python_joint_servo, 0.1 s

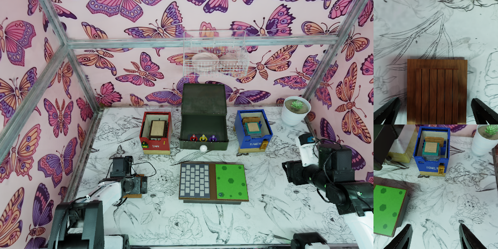R joints 4 44 56 -56 -3 -3, 233 -281 255, 71 9 -70, 14 -99 0, 60. L joints 2 78 28 -15 0 1, 273 311 22, 43 1 -90, 1 -100 0, 92. Camera -123 71 906, 64 0 -77, -1 -100 -1
right.servo_j([0.063, 0.773, 0.977, -0.976, -0.048, -0.056])
right.gripper.move(0.060)
left.servo_j([0.034, 1.360, 0.490, -0.261, 0.000, 0.024])
left.gripper.move(0.092)

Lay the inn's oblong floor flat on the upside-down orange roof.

left.servo_j([0.029, 1.398, 0.472, -0.190, -0.001, 0.019])
left.gripper.move(0.093)
